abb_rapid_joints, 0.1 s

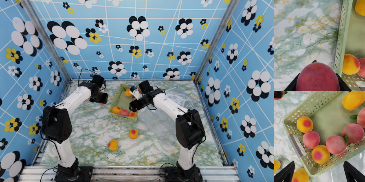R joints 29 106 86 -40 -19 -5, 375 -35 146, 24 50 -83, 66 -71 -24, 85. L joints -16 109 92 -53 -3 -7, 425 196 134, 33 -4 -94, -14 -99 -1, 57. Camera -118 -50 904, 63 1 -77, 1 -100 0
T_ROB_R: MoveAbsJ [28.6,106.5,85.6,-40.4,-18.7,-5.4], vmax, fine, tool0;
T_ROB_R: g_MoveTo 85.0;
T_ROB_L: MoveAbsJ [-15.7,108.9,91.9,-53.3,-2.8,-7.2], vmax, fine, tool0;
T_ROB_L: g_MoveTo 57.0;

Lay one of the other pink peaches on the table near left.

T_ROB_R: MoveAbsJ [31.7,128.0,117.3,-60.0,-26.3,-8.2], vmax, fine, tool0;
T_ROB_R: g_MoveTo 84.1;
T_ROB_L: MoveAbsJ [-6.0,96.0,77.4,-48.5,-1.1,-3.7], vmax, fine, tool0;
T_ROB_L: g_MoveTo 51.7;
